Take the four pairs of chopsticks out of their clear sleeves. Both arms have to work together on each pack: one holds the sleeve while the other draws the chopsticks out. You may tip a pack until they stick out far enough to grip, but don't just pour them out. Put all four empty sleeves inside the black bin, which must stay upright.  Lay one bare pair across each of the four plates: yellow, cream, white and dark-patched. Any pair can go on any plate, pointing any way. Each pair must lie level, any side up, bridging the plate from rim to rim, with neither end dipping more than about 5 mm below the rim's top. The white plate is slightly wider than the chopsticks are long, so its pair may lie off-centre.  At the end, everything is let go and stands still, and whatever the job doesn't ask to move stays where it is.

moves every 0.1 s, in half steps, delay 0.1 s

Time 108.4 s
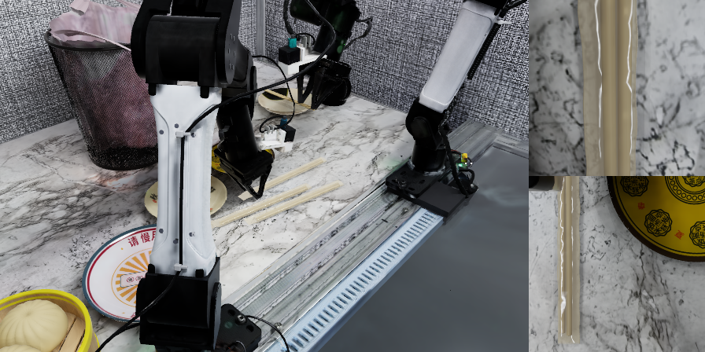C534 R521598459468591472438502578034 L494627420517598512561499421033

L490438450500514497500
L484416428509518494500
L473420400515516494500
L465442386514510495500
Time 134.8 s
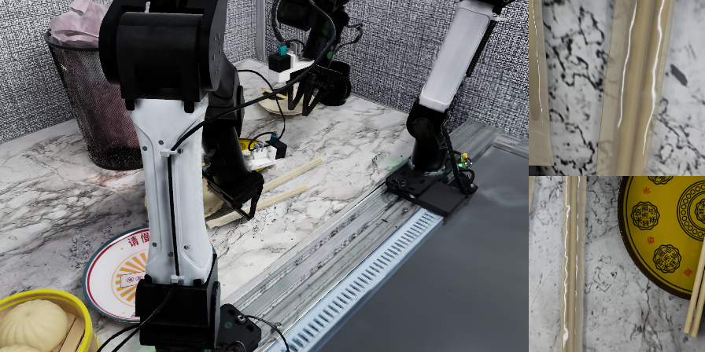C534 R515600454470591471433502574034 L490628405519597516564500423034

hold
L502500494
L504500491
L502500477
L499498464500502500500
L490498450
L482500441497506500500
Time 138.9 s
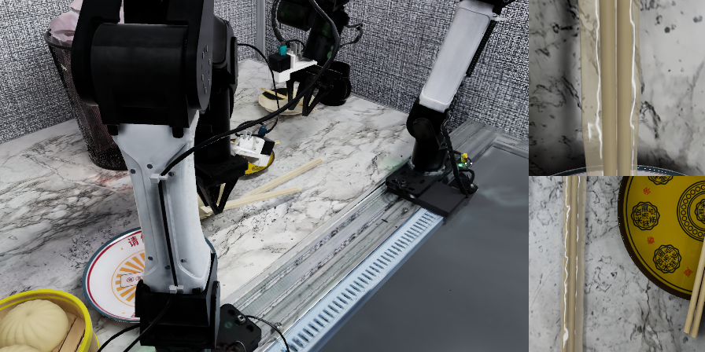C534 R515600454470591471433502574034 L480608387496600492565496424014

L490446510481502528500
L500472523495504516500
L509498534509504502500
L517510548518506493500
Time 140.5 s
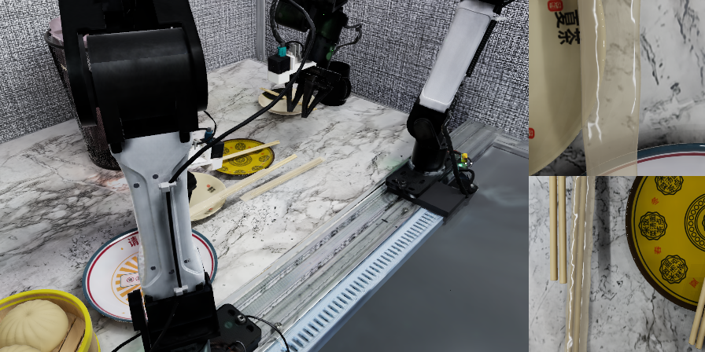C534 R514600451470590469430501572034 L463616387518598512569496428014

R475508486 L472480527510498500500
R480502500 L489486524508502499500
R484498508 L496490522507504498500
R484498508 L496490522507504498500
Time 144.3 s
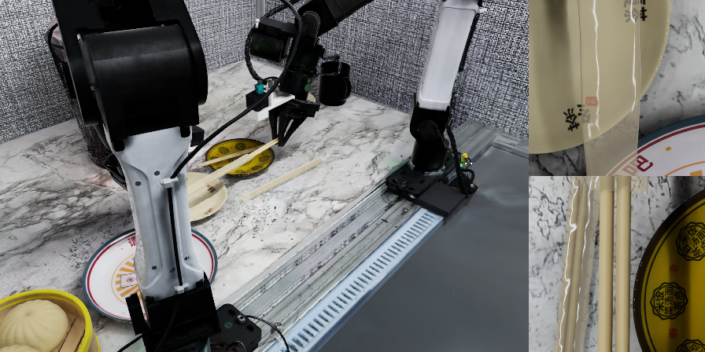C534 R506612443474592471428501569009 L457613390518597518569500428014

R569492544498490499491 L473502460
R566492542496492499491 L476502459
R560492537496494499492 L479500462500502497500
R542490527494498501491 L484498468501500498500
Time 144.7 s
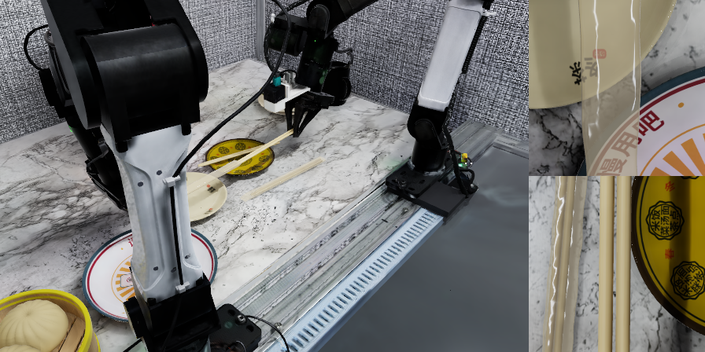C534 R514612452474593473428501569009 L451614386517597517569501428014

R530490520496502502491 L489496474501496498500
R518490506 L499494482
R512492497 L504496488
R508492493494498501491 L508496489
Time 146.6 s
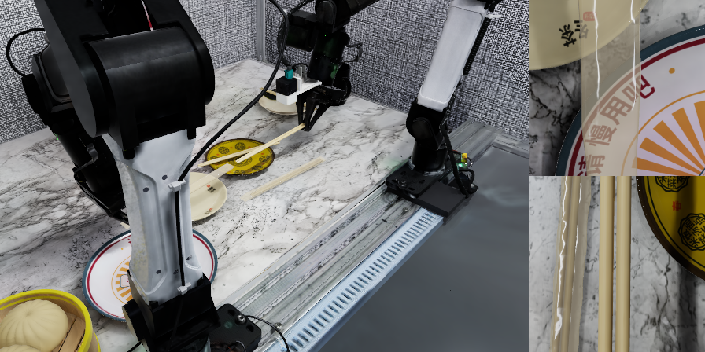C534 R520611456474592471429502571009 L449613381518597518571500429014

R518496553498504503491 L459374524518498523500
R522496571498510503491 L446344532523496532500
R524500581496512502491 L443336530522496534500
R528502586494516501491 L441338526520494537500
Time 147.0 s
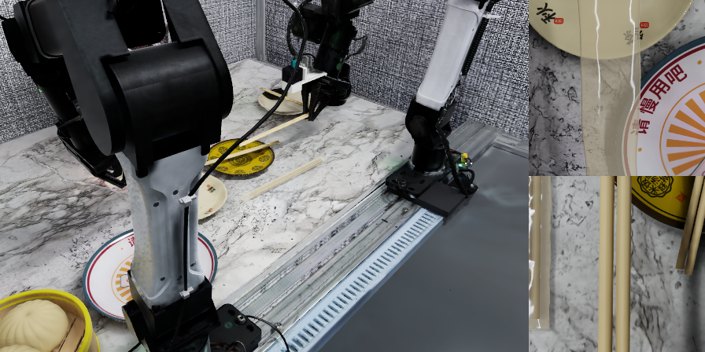C534 R523610467469591473435500576009 L444593386508595529571516431014

R527502588494516501491 L438340526520494537500
R524502575496516499491 L434342525517492540500
R519504564496514499491 L428342529518492543500
R515506544494510498492 L415348536514490548500
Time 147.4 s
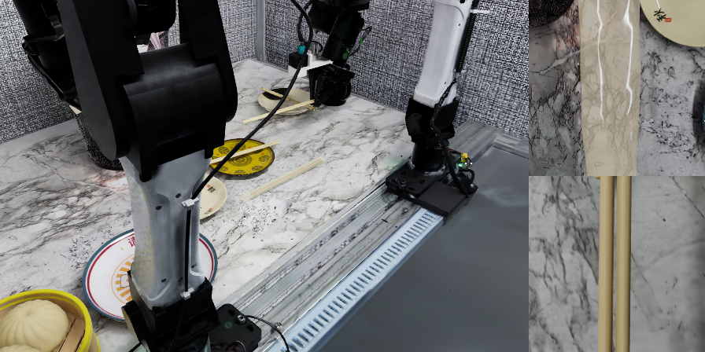C534 R528609483465591477445499583009 L436565392489589544566540437014

R512508531494508498491 L405356544512488551500
R506508515494504498491 L388366556504486561500
R502508504 L375374566501484568500
R498508499 L370404577490486577500
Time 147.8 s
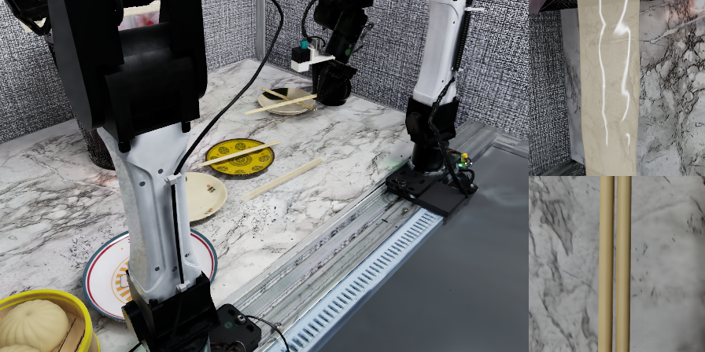C534 R529609488463591479449499586009 L422541400465578552555562444014

R498508499 L371430586480486580500
R498508499 L386458595472488581500
R498508499 L398468603469490582500
R500508497 L427478620467494580500
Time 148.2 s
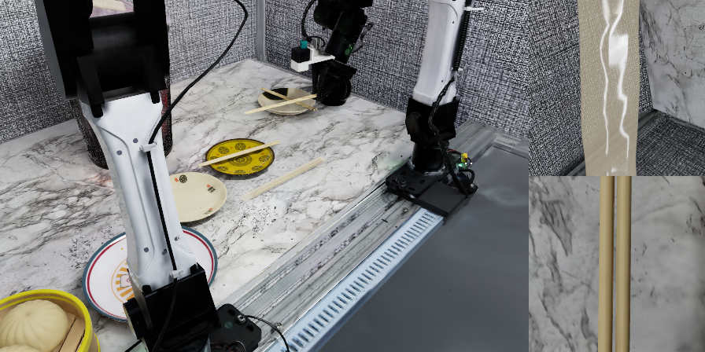C534 R529609488463590478449500586009 L406534414441568544533570436014

R500504497 L448478639470496580500
L477494650472500574500
L498510653474500565500
L507530630478498553500
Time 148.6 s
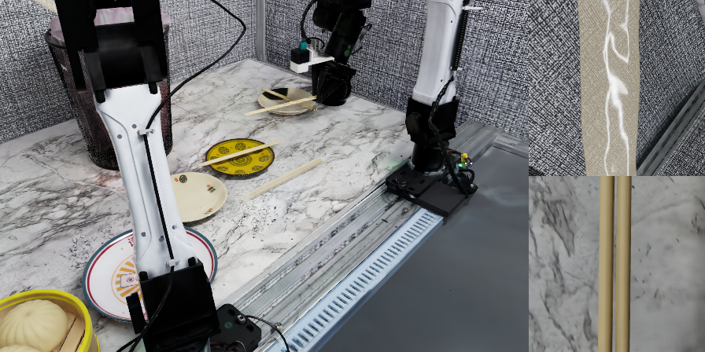C534 R529610488464590477449502586009 L402539436424554536506561421014

L512540611482496544500
L508550579484492535500
L504554568486490529500
L499556554490488523500
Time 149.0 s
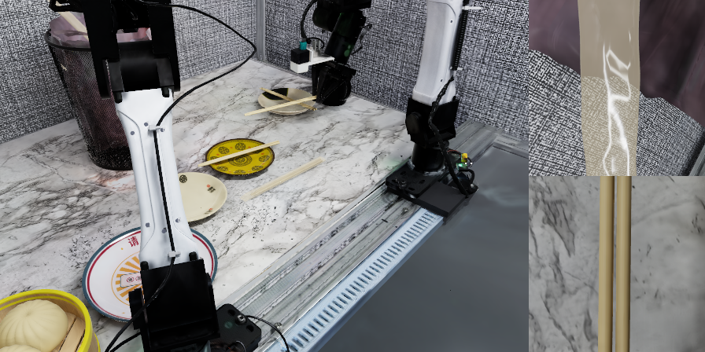C534 R529610488464590477449502586009 L406550453418547533492548413014

L500558547491488518500
L498546536495488516500
L498534529498490516500
L498526523499490514500
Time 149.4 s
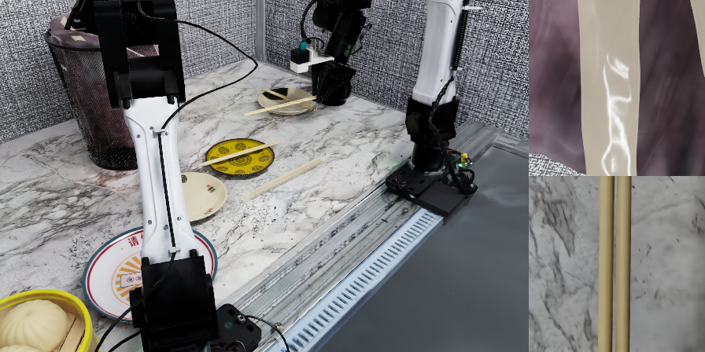C534 R529610488464590477449502586009 L407562460416546527492538408014

L499524522500490513500
L498520519503492512500
L499512514503492510500
L500500510504492511500
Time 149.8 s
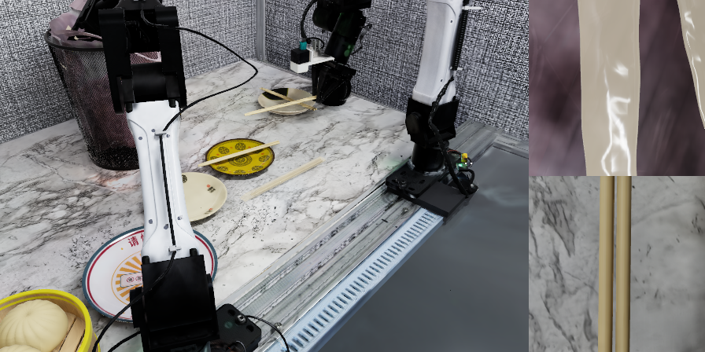C534 R529610488464590477449502586009 L407567461415546525492535407014

L501478508510492513500
L501486506509492512500
L501488506507494510500
L501484506508494509500
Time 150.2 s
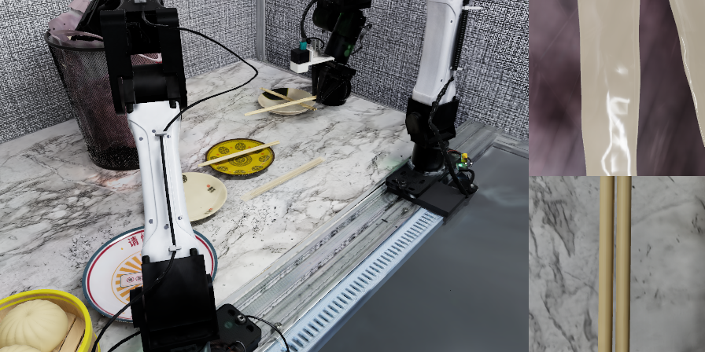C534 R529610488464590477449502586009 L407568462414545524492535406014

L498480503508496506500
L497484500506496505500
L497490500
L499496502
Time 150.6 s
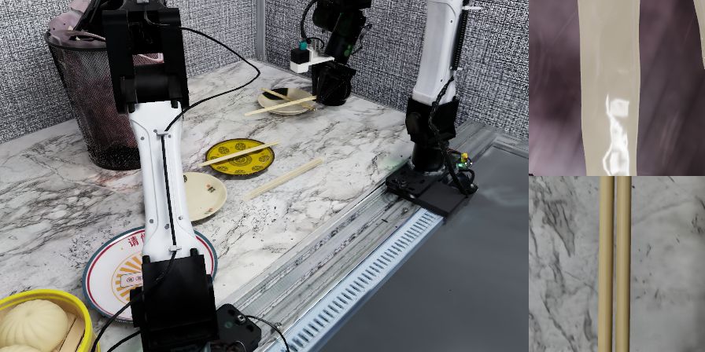C534 R529610488464590477449502586009 L407566462412541523493537407014

hold
hold
L500506500
L502510501
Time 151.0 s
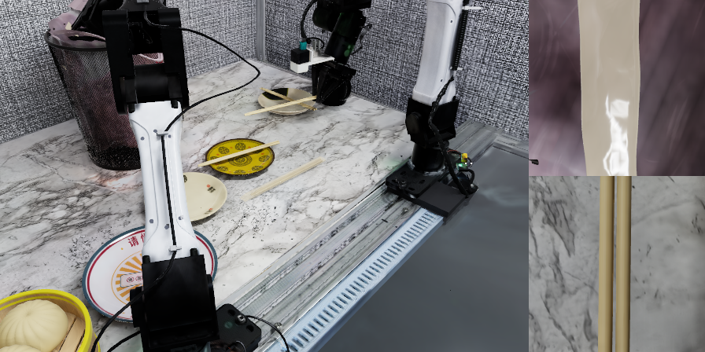C534 R529610488464590477449502586009 L407564462411540524493539408014

L500510500
L502510501
L500510500
L500510500
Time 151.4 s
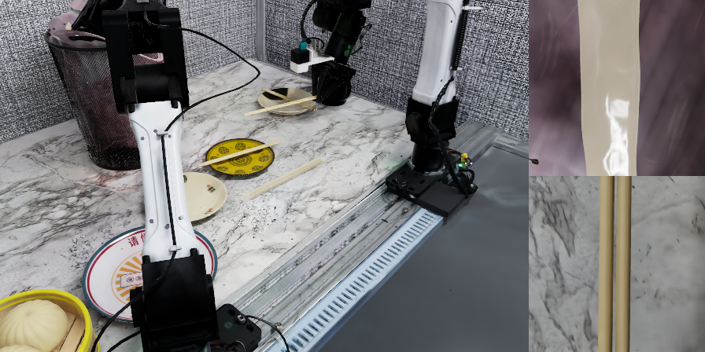C534 R529610488464590477449502586009 L407564462411540524493539408014

L500510500
L500510500
L500510500
L500510500
L500508500
L502504501
hold
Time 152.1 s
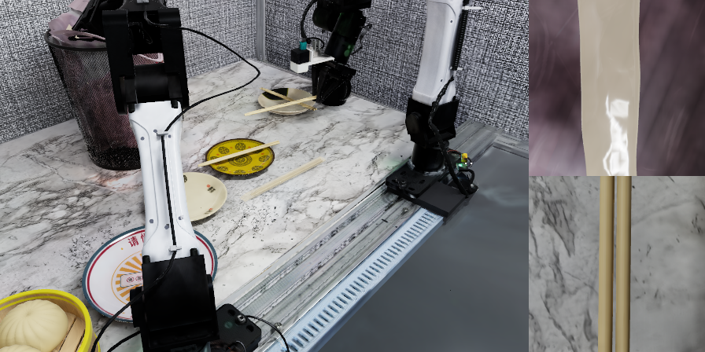C534 R529610488464590477449502586009 L407565462411540523493538408014

hold
L500500503500502500520
L502500504501502498520
L501478506510504497513
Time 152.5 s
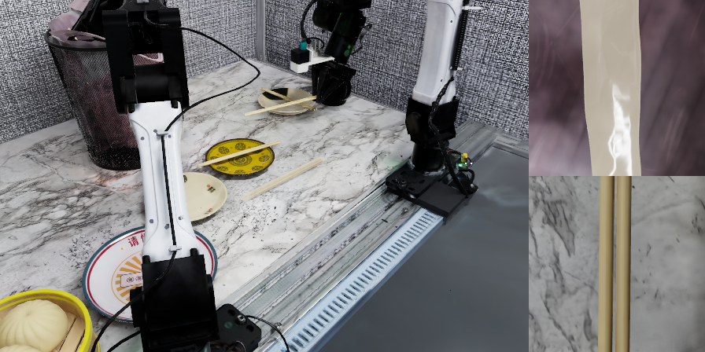C534 R529610488464590477449502586009 L407566462412541523493538408027

L500452507520506497500
L498408493536508489500
L500366480552510484500
L532348444560506467500
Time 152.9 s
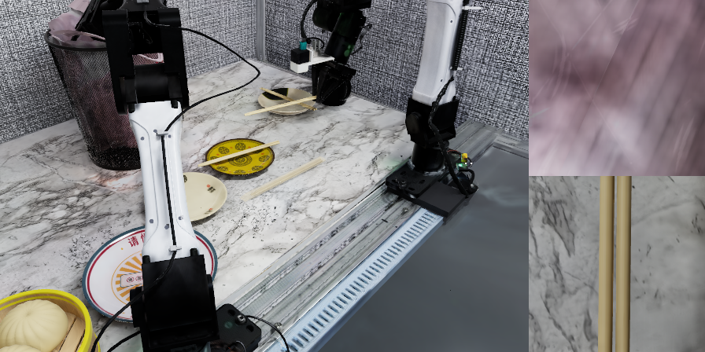C534 R529610488464590477449502586009 L408565464414543528491542409034

L563338410562500454500
L613382400548496446500
L650442407533496442500
L674514431516498439500
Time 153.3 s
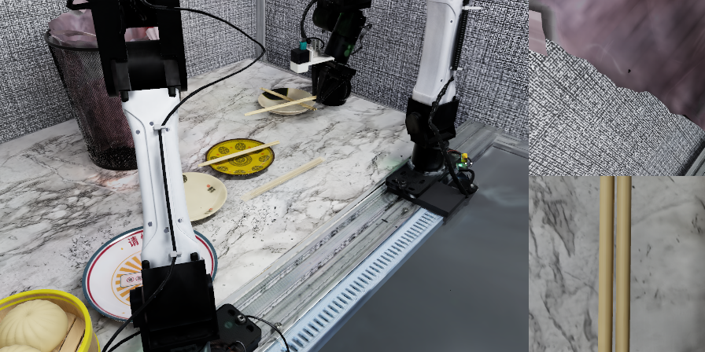C534 R529610488464590477449502586009 L416545453423550540502565424034

L682556447505498436500
L668572456501494436500
L654574458502490437500
L648578463500488440500
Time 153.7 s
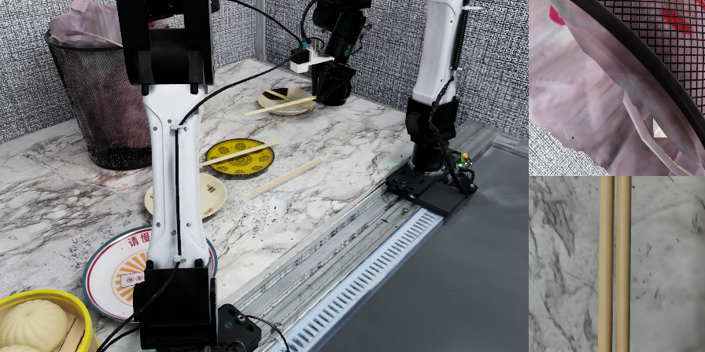C534 R529610488464590477449502586009 L446554449442569543518562424034

L644580471500486440500
L643580480500486440500
L642586487499486442500
L640590490497486440500
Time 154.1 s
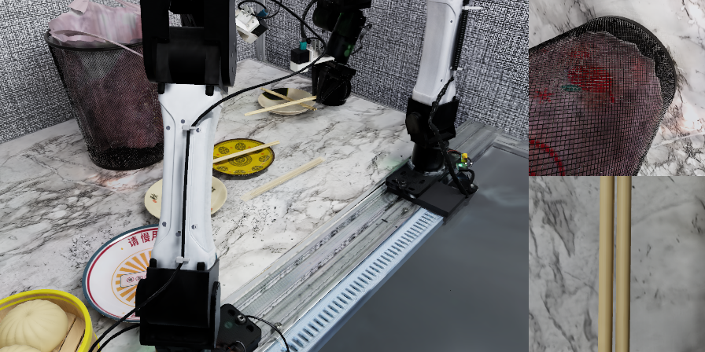C534 R529610488464590477449502586009 L469572445461585535537549421034

L641590498497486440500
L644596505497486440500
L646604509494486441500
L647618510492488441500
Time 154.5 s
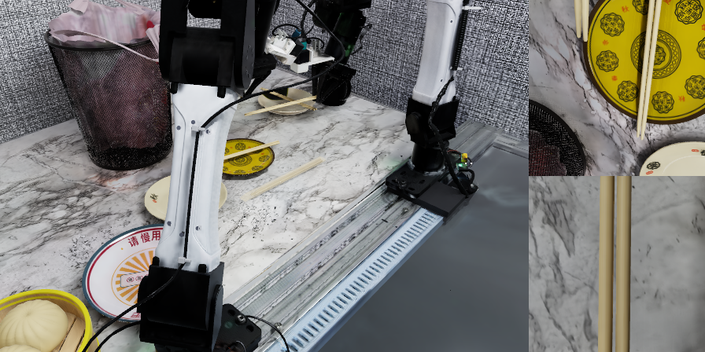C534 R529610488464590477449502586009 L490587443483594528552533421034

L644622511489488442500
L634612508488488446500
L625600506490490450500
L594574501493492462500
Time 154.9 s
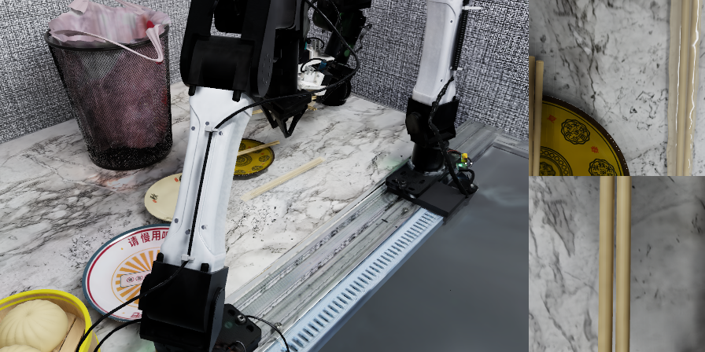C534 R529610488464590477449502586009 L511608443505598519561512422034

L568556496492496474500
L539526502498496483500
L522508504500498487500
L512498504502498491500
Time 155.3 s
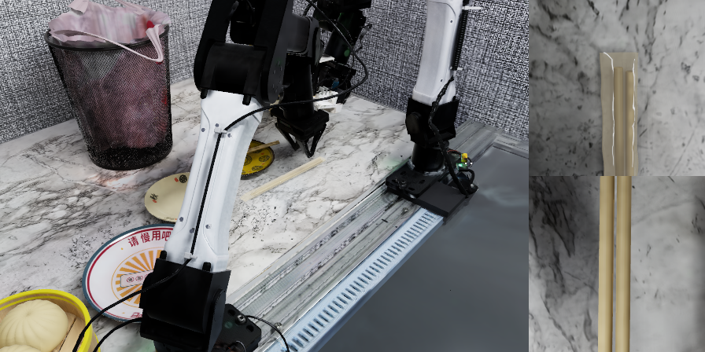C534 R529610488464590477449502586009 L520617442515598515563502423034

L510498500500500493500
L507500498
L505500496
L504498498
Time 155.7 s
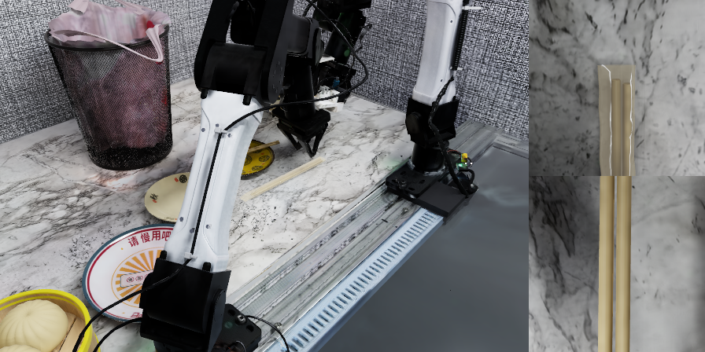C534 R529610488464590477449502586009 L521618442517597516564501423034

L503496500
L502494501
L499494502
L499494502
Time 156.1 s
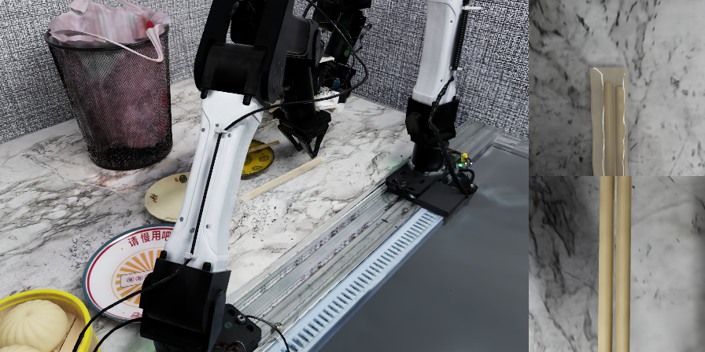C534 R529610488464590477449502586009 L522618442519597515564500423034

L497496500
L497496500
L497496500
L499494502
L499494502
L499494502
L499494502
L499494502
L499494502
L499494502
L499494502
L499496502
L499496502
L499496502
L501504508504500501500
L504512518508500499500
L502528517508500499500
L500546513
L498552503
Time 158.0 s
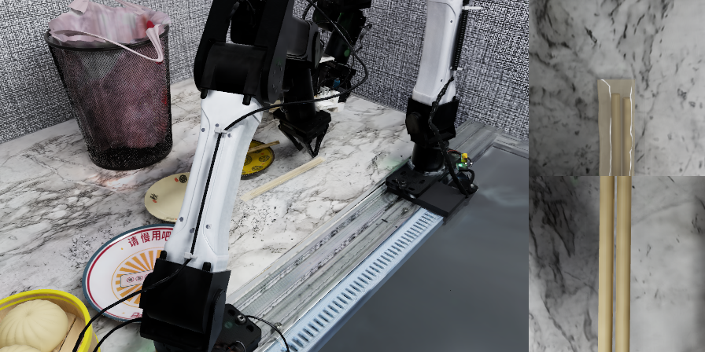C534 R529610488464590477449502586009 L522619443520596517564501423034

L497552500499500502500
L497546498
L496544495495500504500
L496542492493500502500
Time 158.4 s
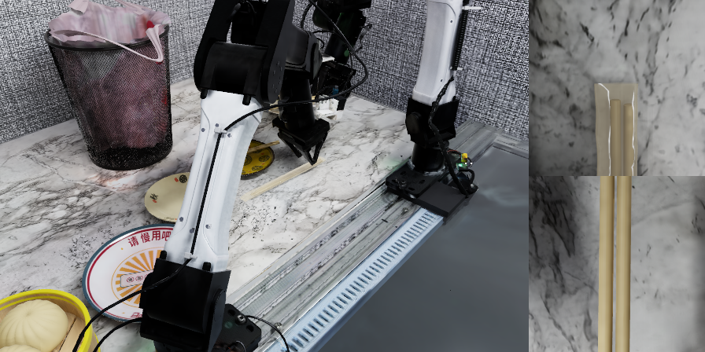C534 R529610488464590477449502586009 L522623443520596518564501423034

L496538495495500504500
L496538495495500504500
L496538495495500504500
L496538492493500502500
L496538492493500502500
L496536492493500502500
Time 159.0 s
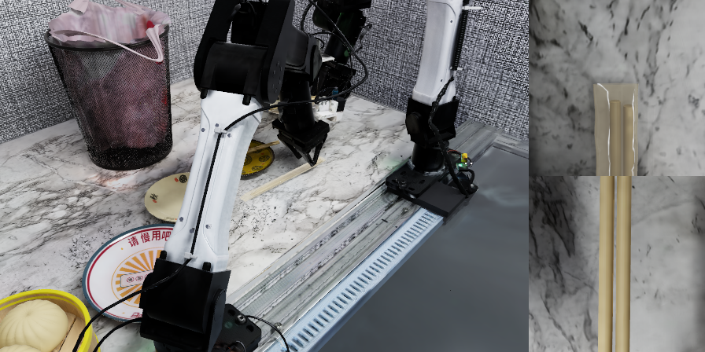C534 R529610488464590477449502586009 L522624443520596518564501423034

L496530495495500504500
L497516498
hold
hold
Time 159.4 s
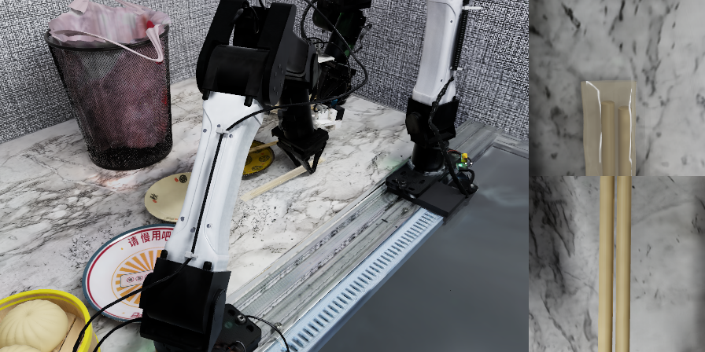C534 R529610488464590477449502586009 L522628442519597516564500423034

L499502502499500502467
L499502502499500502467
L500502500499500502487
L498502499499500502487
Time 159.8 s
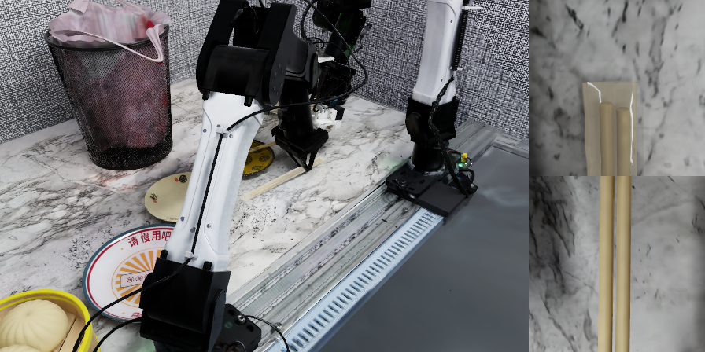C534 R529610488464590477449502586009 L522628442519597516564500423014

L498502499499500502487
L498502493496500502490
L495504486493500502490
L496482485493500502490
L495458484493502502490
L482436481500500500490
